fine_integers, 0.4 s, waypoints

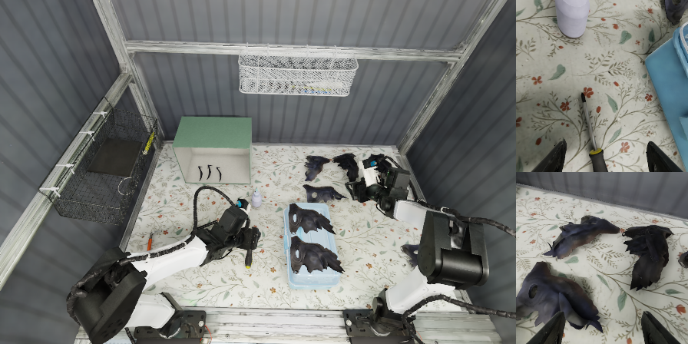R 441 -321 113, 79 29 -55, 33 -94 -2, 63. L 258 80 76, 49 -42 -76, -33 -90 29, 64. Camera -114 58 877, 62 -1 -78, -1 -100 1
44147,-32076,11335,-25782,-4280,-13923,6288,25848,7979,7625,26137,-3295,8076,6441

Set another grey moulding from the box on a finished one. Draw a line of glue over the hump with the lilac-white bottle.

27187,-25024,18048,-21820,-10269,-10781,6176,34193,8099,7616,20621,-8259,10398,6476
